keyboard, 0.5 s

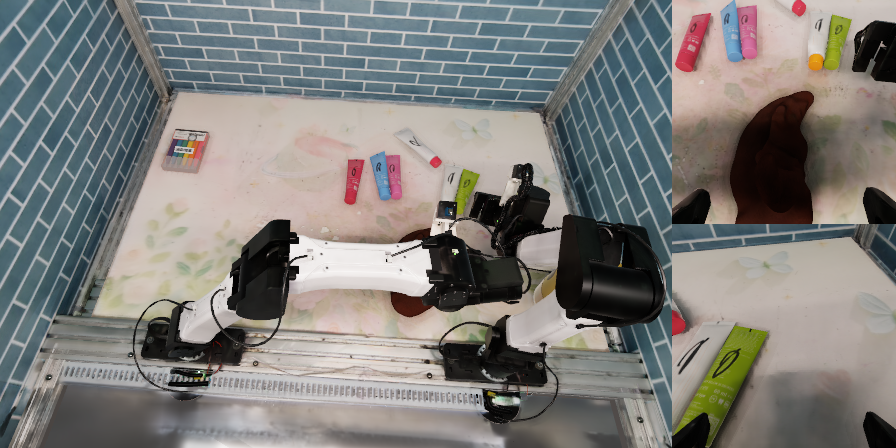R 401 767 528, 14 50 85, 98 4 -19, 93. L 198 669 334, 13 71 70, 99 -5 -14, 93. Camera 830, 2 86 51, 100 -2 0

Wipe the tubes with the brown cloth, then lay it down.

L> a1 r1 w1
